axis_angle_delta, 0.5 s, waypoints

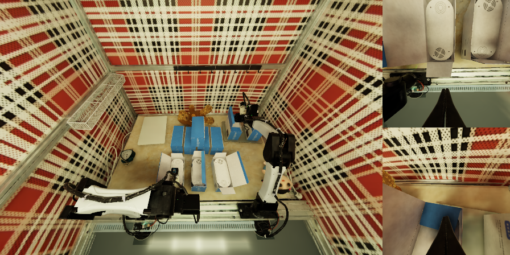R 603 -306 133, 77 17 -62, 10 -98 -14, 0. L 46 127 188, 28 0 -96, -2 -100 0, 0. Camera -50 53 799, 63 0 -77, -1 -100 -1

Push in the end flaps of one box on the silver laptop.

right position: 0.1 -0.2 -0.1; rotation: -0.05 -1.00 0.05 2.7
left gripper: 0.0
